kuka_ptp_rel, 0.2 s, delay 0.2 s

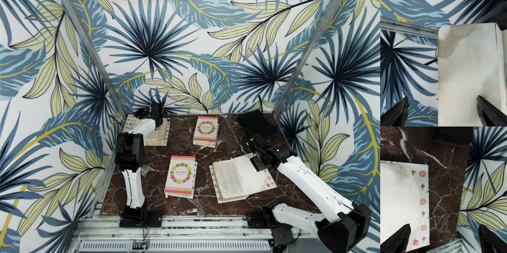R joints 26 62 58 -71 38 3, 227 -312 194, 43 -47 -77, 17 -79 58, 90. L joints -7 118 91 -17 -55 38, 528 385 169, 50 77 -41, -3 -46 -89, 90. Camera -140 45 879, 64 3 -77, 1 -100 -3

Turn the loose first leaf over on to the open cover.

R: GRIP(90.2)
L: PTP_REL {A1 2.49, A2 1.20, A3 -0.42, A4 2.69, A5 0.82, A6 2.13}
L: GRIP(90.3)
